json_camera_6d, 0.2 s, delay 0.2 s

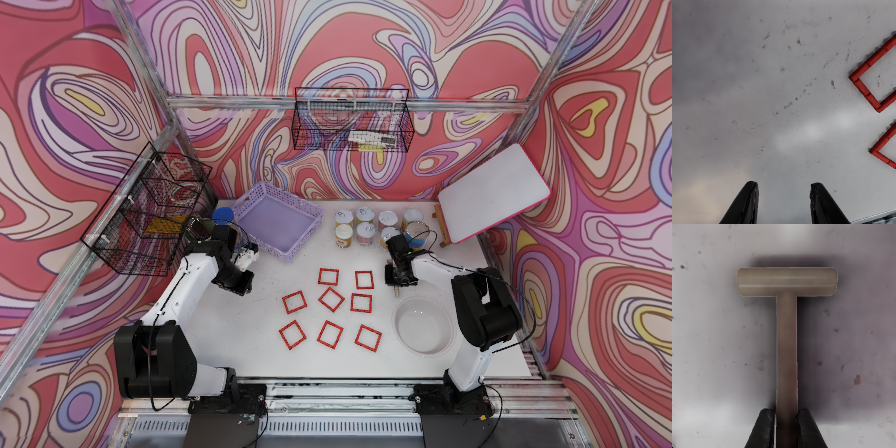R 211 196 969, 1 37 93, 100 4 -3, 12. L -279 191 831, 7 52 85, 93 26 -24, 33. Camera 896, 1 -63 -78
{"right": {"position": [0.211, 0.196, 0.969], "rotation": [0.047, -0.928, 0.371, 0.999, 0.039, -0.029], "gripper": 0.012}, "left": {"position": [-0.279, 0.191, 0.831], "rotation": [0.347, -0.813, 0.468, 0.935, 0.261, -0.241], "gripper": 0.033}}

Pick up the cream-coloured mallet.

{"right": {"position": [0.199, 0.169, 0.929], "rotation": [-0.022, -0.936, 0.351, 0.995, 0.016, 0.103], "gripper": 0.000}, "left": {"position": [-0.225, 0.176, 0.832], "rotation": [0.162, -0.786, 0.597, 0.970, 0.016, -0.242], "gripper": 0.034}}
